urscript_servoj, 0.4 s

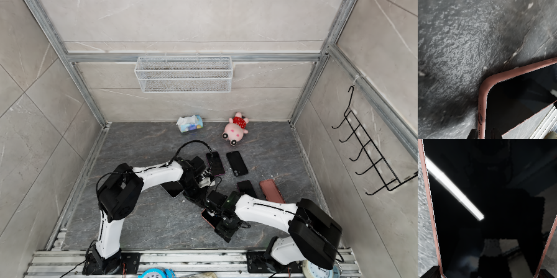R joints 54 81 41 -52 0 3, 117 -146 24, -2 -2 -100, 77 -64 0, 72. L joints -45 119 82 -50 34 -6, 213 -35 31, -37 -42 -83, -52 -65 56, 12. Camera -117 -57 888, 64 -1 -77, -1 -100 0
servoj([0.9477, 1.4178, 0.7104, -0.9015, 0.0029, 0.0572]) # right
rq_move(55) # right
servoj([-0.7812, 2.0749, 1.4275, -0.8790, 0.5916, -0.1041]) # left
rq_move(221) # left

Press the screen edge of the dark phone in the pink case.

servoj([0.9413, 1.4540, 0.6693, -0.8491, 0.0159, 0.0516]) # right
rq_move(56) # right
servoj([-0.7827, 2.0786, 1.4246, -0.8807, 0.5921, -0.0995]) # left
rq_move(224) # left
